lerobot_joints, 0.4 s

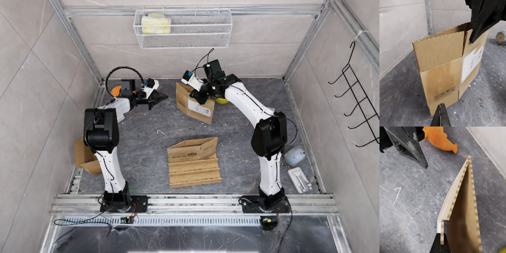R joints 28 119 111 -43 -23 -29, 449 10 202, 33 62 -72, 90 -43 4, 2. L joints -1 119 79 -1 72 39, 474 142 161, 23 -95 -20, -97 -24 1, 0. Camera -150 13 922, 51 1 -86, 0 -100 -1
{"right_j1.pos": 28.3, "right_j2.pos": 119.0, "right_j3.pos": 110.8, "right_j4.pos": -42.9, "right_j5.pos": -22.9, "right_j6.pos": -29.1, "right_grip.pos": 2, "left_j1.pos": -0.8, "left_j2.pos": 119.2, "left_j3.pos": 79.1, "left_j4.pos": -1.0, "left_j5.pos": 71.6, "left_j6.pos": 39.1, "left_grip.pos": 0}

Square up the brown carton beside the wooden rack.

{"right_j1.pos": 28.3, "right_j2.pos": 119.0, "right_j3.pos": 110.8, "right_j4.pos": -42.9, "right_j5.pos": -22.9, "right_j6.pos": -29.1, "right_grip.pos": 0, "left_j1.pos": -7.2, "left_j2.pos": 124.7, "left_j3.pos": 81.5, "left_j4.pos": 12.5, "left_j5.pos": 65.7, "left_j6.pos": 27.6, "left_grip.pos": 0}
